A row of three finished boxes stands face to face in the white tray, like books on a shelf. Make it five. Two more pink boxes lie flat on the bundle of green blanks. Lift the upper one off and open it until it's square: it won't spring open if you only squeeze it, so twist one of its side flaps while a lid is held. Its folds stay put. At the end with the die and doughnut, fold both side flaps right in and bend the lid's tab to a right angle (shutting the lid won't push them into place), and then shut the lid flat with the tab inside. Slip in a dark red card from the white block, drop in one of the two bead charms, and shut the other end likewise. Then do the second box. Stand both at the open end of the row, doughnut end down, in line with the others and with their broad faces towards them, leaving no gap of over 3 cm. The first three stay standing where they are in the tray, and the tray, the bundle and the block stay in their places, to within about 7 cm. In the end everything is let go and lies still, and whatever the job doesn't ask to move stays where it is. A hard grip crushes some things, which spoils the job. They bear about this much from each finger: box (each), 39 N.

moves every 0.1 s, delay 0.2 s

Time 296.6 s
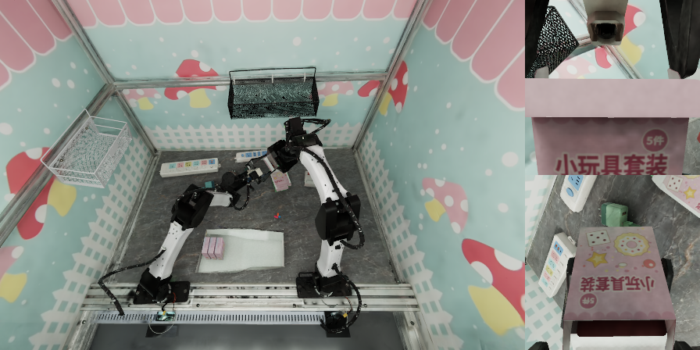C553 R507671397453579539553560441069 L506683405585464538552562441064

hold
R501501501501501499494
R501500501501501499494
R500500501501501500489
R500500501500500500489
R500500501500500500489
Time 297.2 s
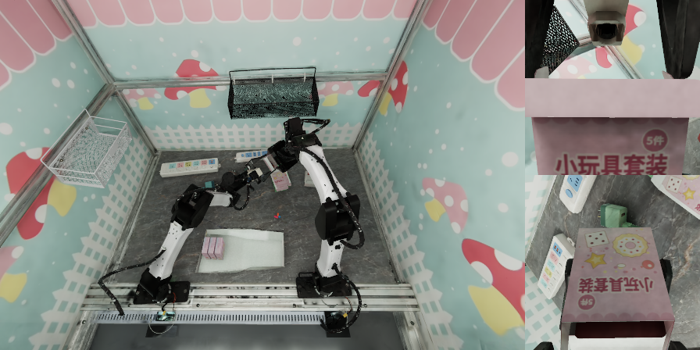C553 R507671397454580539554560441060 L506683405585463538553562441064

R500500500500500500489
R500501499500500500492
R501502498
R501503497
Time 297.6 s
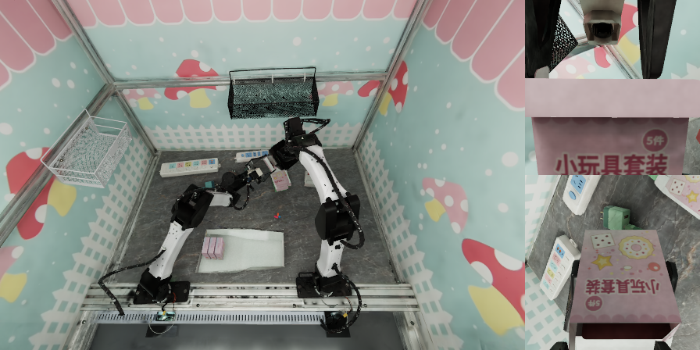C553 R507671398454579540553561442046 L506684405585464537552562441064

R501503497
R501502497
R501502497
R501501497
